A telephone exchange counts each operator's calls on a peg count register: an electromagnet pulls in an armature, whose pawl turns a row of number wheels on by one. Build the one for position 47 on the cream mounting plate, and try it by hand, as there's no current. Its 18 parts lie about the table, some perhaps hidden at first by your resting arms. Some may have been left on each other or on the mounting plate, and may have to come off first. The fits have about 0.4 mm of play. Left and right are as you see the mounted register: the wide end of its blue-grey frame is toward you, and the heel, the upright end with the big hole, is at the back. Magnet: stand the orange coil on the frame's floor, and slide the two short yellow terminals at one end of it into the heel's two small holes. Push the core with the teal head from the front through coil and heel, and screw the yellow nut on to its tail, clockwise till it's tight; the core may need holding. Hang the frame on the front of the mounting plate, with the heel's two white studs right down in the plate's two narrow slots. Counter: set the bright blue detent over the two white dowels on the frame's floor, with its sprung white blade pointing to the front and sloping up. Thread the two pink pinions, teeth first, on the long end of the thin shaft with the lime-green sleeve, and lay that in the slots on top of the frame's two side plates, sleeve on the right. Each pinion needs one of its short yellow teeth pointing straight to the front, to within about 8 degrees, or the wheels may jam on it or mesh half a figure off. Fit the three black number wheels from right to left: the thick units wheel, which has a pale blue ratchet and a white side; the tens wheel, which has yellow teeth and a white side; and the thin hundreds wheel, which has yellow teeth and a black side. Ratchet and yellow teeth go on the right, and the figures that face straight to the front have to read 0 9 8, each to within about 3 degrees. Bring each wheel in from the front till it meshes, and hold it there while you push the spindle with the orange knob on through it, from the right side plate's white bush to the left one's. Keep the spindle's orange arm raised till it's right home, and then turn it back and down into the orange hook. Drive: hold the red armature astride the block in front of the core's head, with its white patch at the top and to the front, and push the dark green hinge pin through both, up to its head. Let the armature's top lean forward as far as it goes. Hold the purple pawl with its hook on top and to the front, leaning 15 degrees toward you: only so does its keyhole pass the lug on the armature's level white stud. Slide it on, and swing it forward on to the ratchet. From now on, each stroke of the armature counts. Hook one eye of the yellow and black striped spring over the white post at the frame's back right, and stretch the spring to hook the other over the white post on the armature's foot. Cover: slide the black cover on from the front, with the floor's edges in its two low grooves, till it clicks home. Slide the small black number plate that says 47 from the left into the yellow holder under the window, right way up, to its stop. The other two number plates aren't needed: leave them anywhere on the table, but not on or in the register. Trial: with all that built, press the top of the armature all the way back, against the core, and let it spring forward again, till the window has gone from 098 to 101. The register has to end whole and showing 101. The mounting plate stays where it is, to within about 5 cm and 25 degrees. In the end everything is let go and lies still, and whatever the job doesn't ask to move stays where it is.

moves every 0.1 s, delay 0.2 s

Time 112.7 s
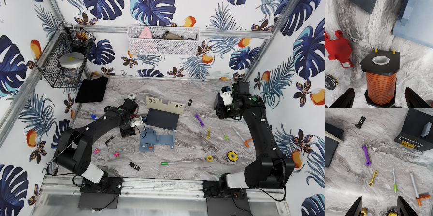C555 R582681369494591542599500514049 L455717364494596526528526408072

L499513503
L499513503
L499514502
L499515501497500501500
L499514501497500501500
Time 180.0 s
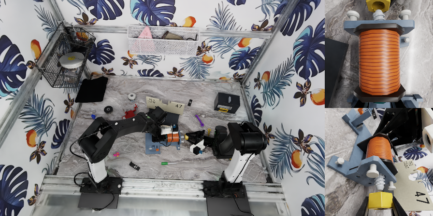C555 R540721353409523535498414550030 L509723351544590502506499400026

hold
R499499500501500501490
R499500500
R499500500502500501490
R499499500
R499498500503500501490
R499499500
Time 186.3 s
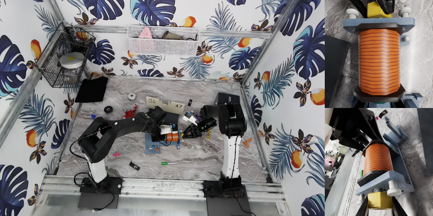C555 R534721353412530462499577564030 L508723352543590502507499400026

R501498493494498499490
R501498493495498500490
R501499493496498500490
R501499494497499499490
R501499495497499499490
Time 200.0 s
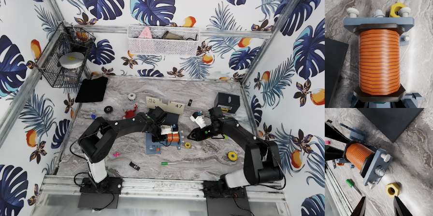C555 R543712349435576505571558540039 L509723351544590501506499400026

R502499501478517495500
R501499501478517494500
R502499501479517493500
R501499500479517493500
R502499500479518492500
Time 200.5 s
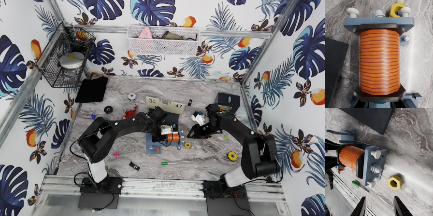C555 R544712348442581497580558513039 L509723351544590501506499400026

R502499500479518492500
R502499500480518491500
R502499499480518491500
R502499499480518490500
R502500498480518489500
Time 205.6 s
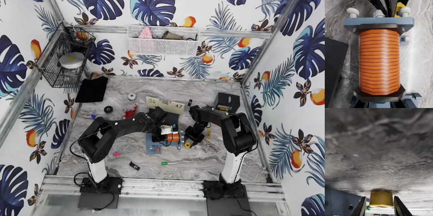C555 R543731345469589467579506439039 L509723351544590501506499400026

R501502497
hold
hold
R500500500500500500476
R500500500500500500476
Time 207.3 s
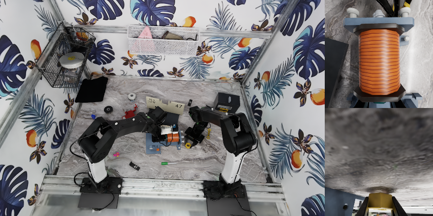C555 R544730344469588465581505442030 L509723351544590501506499400026

R499482509511491512490
R498484510513489514490
R498486510516487516490
R498488510517486516490
R497489510519485517490
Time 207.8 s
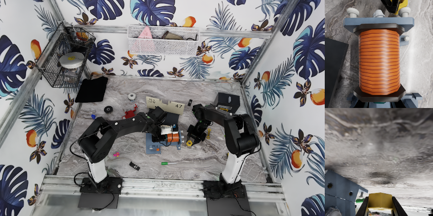C555 R545727346464588469586519452030 L509723351544590501506499400026

R497489511520485517490
R497488511520484517490
R496488512521484517490
R496488512522484517490
R496488511523484516490
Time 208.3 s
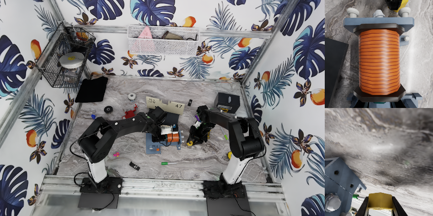C555 R545727346454586477588539471030 L509723351544590501506499400026

R496487512523484516490
R496486513524484515490
R496486513524485515490
R496487512525485515490
R496487513525485514490
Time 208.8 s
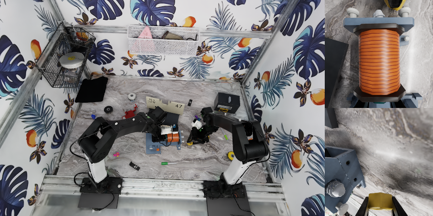C555 R545727347446583485584554495030 L509723351544590501506499400026

R496486513526485514490
R495485514526485514490
R496485513527485513490
R496485514527485513490
R496485513527485512490
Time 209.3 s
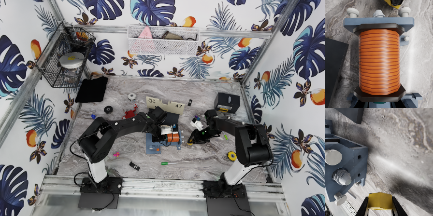C555 R546727347438578493576562521030 L509723351544590501506499400026

R496485514528485512490
R496485513528485512490
R496484513529486511490
R496484513529486511490
R496483513529486511490
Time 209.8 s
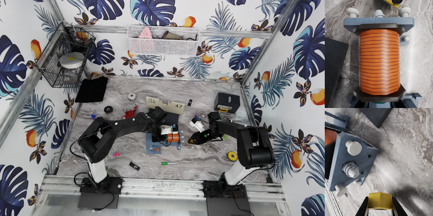C555 R546727348432573500565560547030 L509723351544590501506499400026

R497483514530486510490
R497484513530487510490
R497483512530487509490
R497483513530487509490
R497482513531487509490
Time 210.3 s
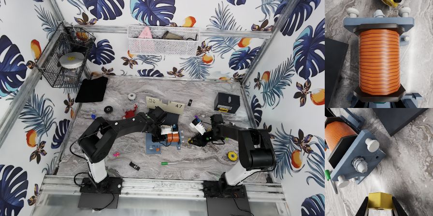C555 R546726348427567508552549570030 L509723351544590501506499400026

R497483513531487508490
R497483512531487508490
R497482512531488508490
R498482512531488507490
R498482511531488507490
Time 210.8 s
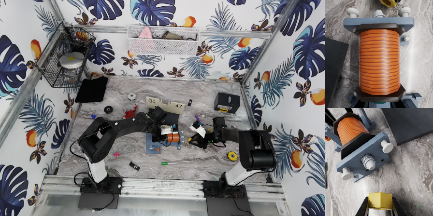C555 R546726349422561514539530587030 L509723351544590501506499400026

R498482512532488506490
R498482511532489506490
R498483510532489506490
R499483511532489506490
R499482511532489505490
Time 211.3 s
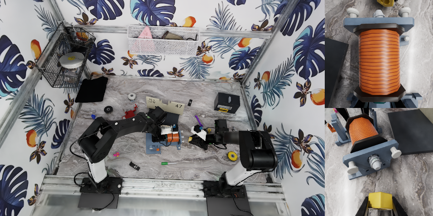C555 R546726350418554520527505596030 L509723351544590501506499400026

R499483511531489505490
R499486508530489504490
R499487508530490504490
R499488506530490504490
R499488507530490503490
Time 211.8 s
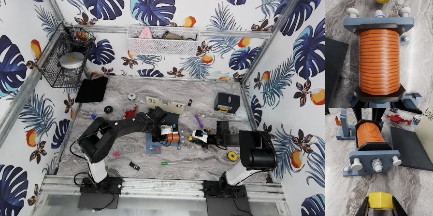C555 R546724352415546526516476596030 L509723351544590501506499400026

R500487508530491503490
R500487508530491503490
R500487507530491502490
R500487506530491502490
R500486506531491502490
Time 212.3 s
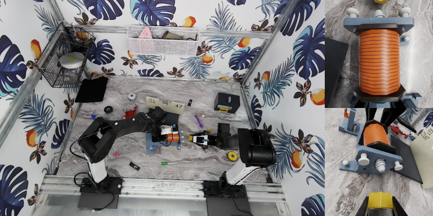C555 R546724352413539530507450586030 L509723351544590501506499400026

R500487506531492502490
R500487507531492501490
R499486507531493501490
R497486506527494501490
R494487504523495502490
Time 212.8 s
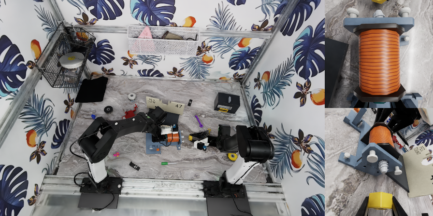C555 R546723353411531533499427568030 L509723351544590501506499400026

R493488504519496502490
R492488503516497503490
R491488503514497503490
R492488503512498503490
R492488503511499502490
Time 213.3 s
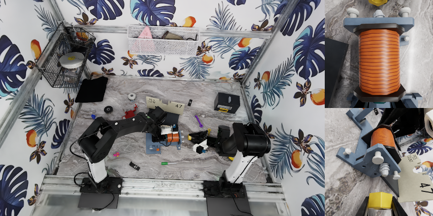C555 R544724353410526535497416555030 L509723351544590501506499400026

R492489503510499502490
R494491503507500502490
R498493505505500501490
R500493505504501501490
R500494505504501501490
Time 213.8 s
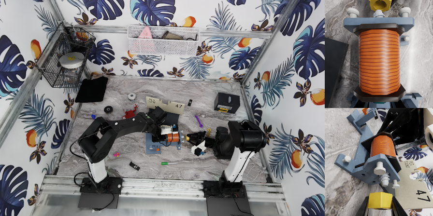C555 R541723352409522534498413550030 L509723351544590501506499400026

R500494505504501501490
R500495504503501500490
R500494504503501500490
R500495503
R500495503
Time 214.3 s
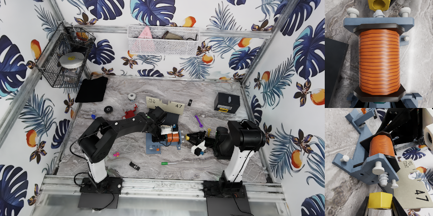C555 R541723353409521535498413549030 L509723351544590501506499400026

R500495502
R500496501
R500497501
hold
hold
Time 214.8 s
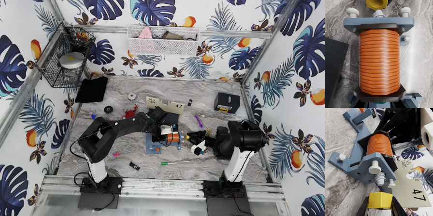C555 R542721354409521536499412547030 L509723351544590501506499400026

hold
R498501499501499499490
R497501498502498498490
R496501498502498498490
R496501498503498497490
R496502498502498497490
R496502499503498497490
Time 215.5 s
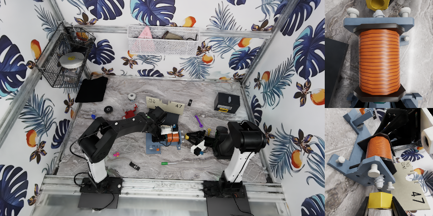C555 R540721353409521535497411545030 L509723351544590501506499400026

R498502500502498498490
R499502500
hold
R500500502
R500500502
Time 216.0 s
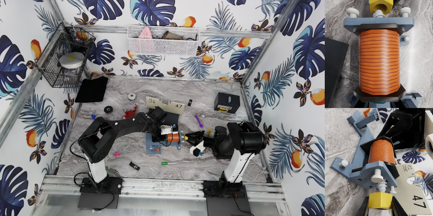C555 R539721352408523533494411545030 L509723351544590501506499400026

R500500502
R500500502
hold
hold
R499500501
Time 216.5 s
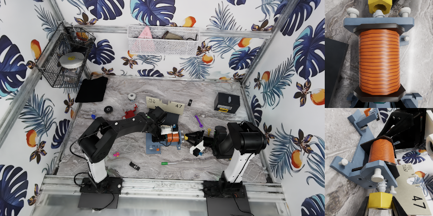C555 R539721353408523533493410543030 L509723351544590501506499400026

R497499501
R496499500
R495500500
R496500501
R496500501
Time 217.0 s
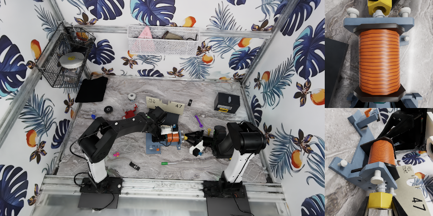C555 R538721352408523532493410542030 L509723351544590501506499400026

R496501501
R495501500498502500490
R495502500498502500490
R494502499
R495502498
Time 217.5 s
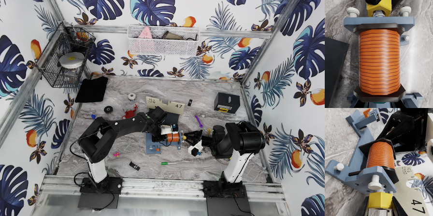C555 R537721353409523533492410542030 L509723352543590502506499400026

R496502497 L501500498
R496502496 L502500498
R496502496 L502500498
R496502496 L502500498
R496501496 L502500498
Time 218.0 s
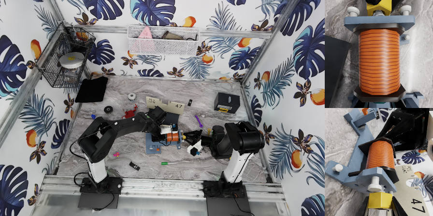C555 R536721354409523535493409542030 L508723352543590502507499400026

R498500497 L501500498
R502500498
R502500498
R502500499
hold
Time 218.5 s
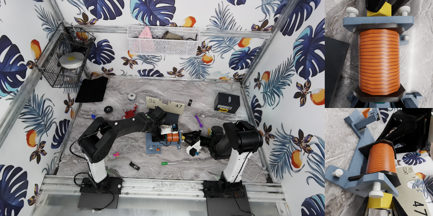C555 R535721353409523534493410543030 L509723351544590502506499400026

hold
R501502498494500500490 L501500500
R500503497488500500490
R499504496484500499490 L502500500
R500506497480501498490 L502500501
R500505497477501497490 L503500501
R500504497474501497490 L504500501
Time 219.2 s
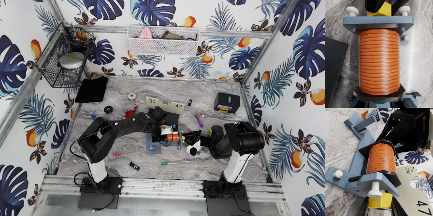C555 R535721352409526532493414551030 L509723351543590501506499400026

R500504497471501497490 L504500501
R500504496470500496490 L504500501
R500503496470500496490 L504500501
R500502496470500496490 L504500501
R500502495470501496490 L504500501
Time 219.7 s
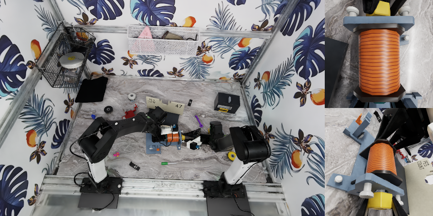C555 R535721352409535522492433573030 L509723351543590502507499400026

R500502495470501495490 L504500501
R501501495471501495490 L504500500
R501501495471500495490 L504500500
R500501494470500495490 L503500500
R500500494470500496490 L503500500
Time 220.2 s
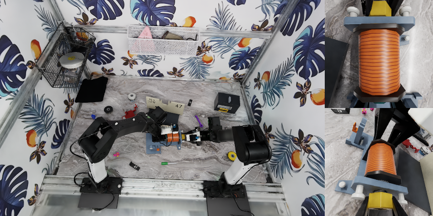C555 R535721353410543510491460591030 L509723351543590502507499400026

R500500494471499496490 L503500499
R500499493471499496490 L503500499
R500499493470499496490 L502500499
R500499492471499496490 L502500499
R500498492471499497490 L502500499
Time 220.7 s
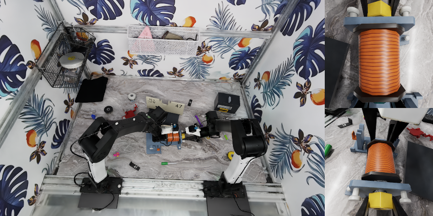C555 R535721353411546495491493599030 L509723352543590502507499400026

R501498493472499497490 L502500499
R500497493472499496490 L502500499
R500497493472499496490 L502500499
R501497493472499496490 L502500499
R501497493472498496490 L502500499
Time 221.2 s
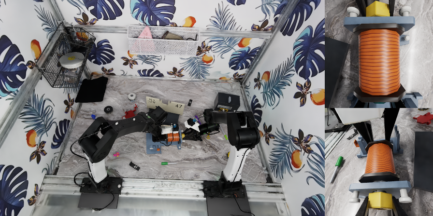C555 R535721353412544480491526596030 L509723352543590502507499400026

R500496493472498497490
R500496493472498497490
R500496493472498497490
R500496493473498497490
R500497495474498498490
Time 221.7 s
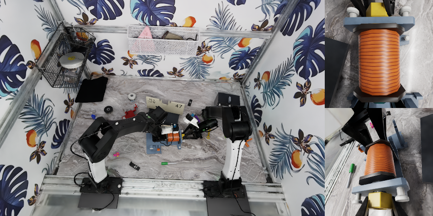C555 R535721353413537467492557582030 L509723352543590502507499400026

R500498496475498498490
R500498496482498499490
R500498496490498499490
R500498496496498500490
R500498496498498500490
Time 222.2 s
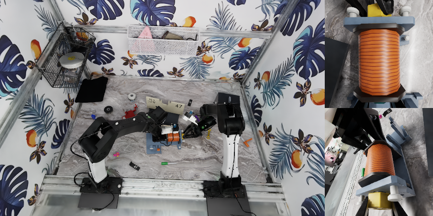C555 R535721353413528458493576565030 L509723352543590502507499400026

R500498496498498500490
R500499496498497500490
R500499496498498500490
R500498496498498500490
R500498497
R499499497
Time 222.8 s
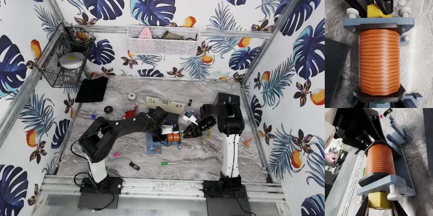C555 R535721353414527458493576564030 L510723352543590502507499400026

R499499497
R499499498
R499499498
R499499498
R499499499
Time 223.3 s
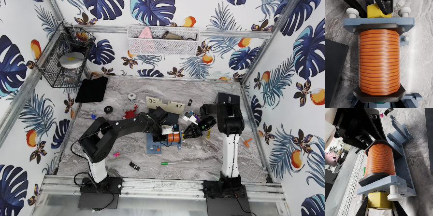C555 R535721352414527457492576564030 L510723351543590502506499400026

R499499499
R499499499
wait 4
R500499499
R502499499
R503499500
R505499500
R504499501
R504499501
R504499501 L499500502
R504499502 L499500502
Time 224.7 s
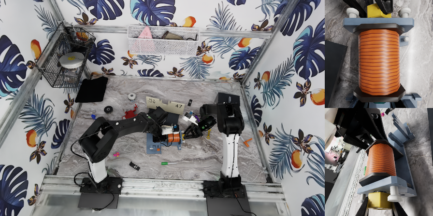C555 R536721352414527456491577563030 L510723351544590501506498400026

R504499501 L499500502
R504499502 L499500502
R504499502 L499500502
R503500502 L499500502
R503500502 L498500502
R502500501 L498500502
R502500501 L498500501
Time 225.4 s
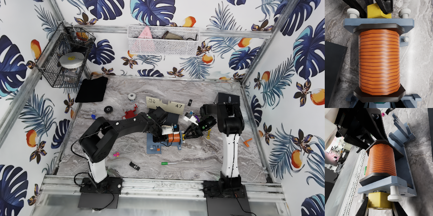C555 R536720352414527456491577563030 L510723351544590501506498400026

L498500501
L498500501
L498500502
L498500501
R501500500500499500515 L498500501
R501500500500499500515 L498500501
R506501500501499500511 L498500501
R512503500 L498500501
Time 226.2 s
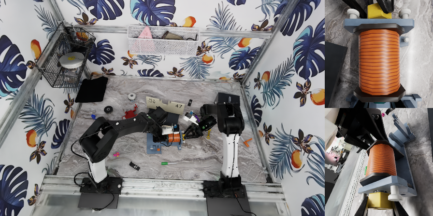C555 R536720352414526456491577563043 L510723351544590501506498400026

R514505502506501500500 L498500501
R514506502511501500500 L498500501
R509505500518502499500
R505505500525502499500
R503503503530503499500
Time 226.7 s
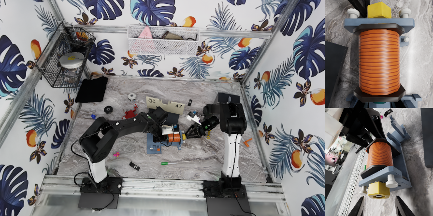C555 R540721352413528460493574567043 L510723351544590501506499400026

R501501509533503499500
R500501511534503499500
R500502511534503500500
R500502512534502501500
R500502513534501501500
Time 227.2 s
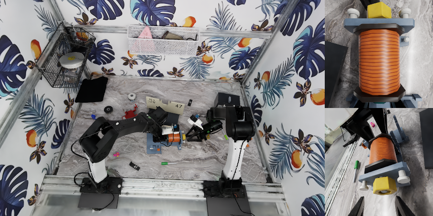C555 R541721350412539473495550587043 L510723351544590501506499400026

R500500515535501502500
R500499515536501502500
R500497516536501502500
R500496516537501502500
R499495517537501502500
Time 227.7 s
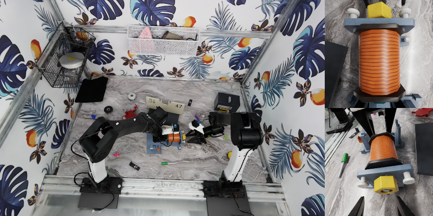C555 R541722350412545488496519598043 L510723351544590501506499400026

R499495517537501503500
R499493518538501503500
R499492518538500503500
R499489518538500503500
R499488518539500503500
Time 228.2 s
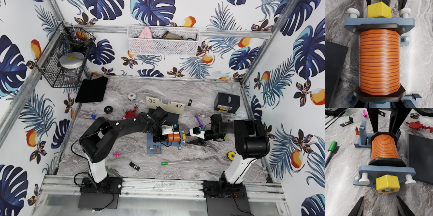C555 R541723350411546503496485599043 L510723351544590501506499400026

R499487517539500504500
R499486517540500504500
R498483518540500504500
R498481517541500504500
R498478517542500505500
